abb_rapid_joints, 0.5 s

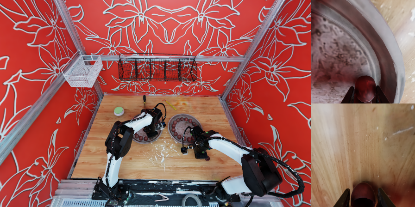R joints 24 86 47 -51 1 -67, 205 -213 25, -1 -2 -100, 100 1 -1, 36. L joints -31 121 92 -62 -1 30, 334 95 29, -1 2 -100, -88 -48 0, 31. Camera -92 60 861, 66 0 -75, 1 -100 1
T_ROB_R: MoveAbsJ [24.2,85.7,46.7,-51.0,1.1,-66.6], vmax, fine, tool0;
T_ROB_R: g_MoveTo 36.3;
T_ROB_L: MoveAbsJ [-31.0,121.4,92.0,-61.8,-0.8,29.5], vmax, fine, tool0;
T_ROB_L: g_MoveTo 31.2;

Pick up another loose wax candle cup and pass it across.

T_ROB_R: MoveAbsJ [24.0,77.9,45.2,-51.3,1.0,-66.6], vmax, fine, tool0;
T_ROB_R: g_MoveTo 23.9;
T_ROB_L: MoveAbsJ [-31.0,117.5,90.9,-61.7,-0.5,29.5], vmax, fine, tool0;
T_ROB_L: g_MoveTo 38.7;
